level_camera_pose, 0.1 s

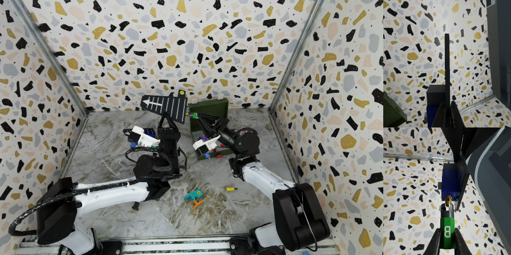R 30 505 470, -80 -35 49, 24 -93 -27, 17. L -84 463 433, -11 -31 94, 25 -93 -27, 5. Camera 884, 0 77 64, 100 0 0
R508626367420465549524407473017 L479616358489469594525407473005

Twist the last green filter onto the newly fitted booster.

R507625368421464549525407472002 L479616358489469594525407473000
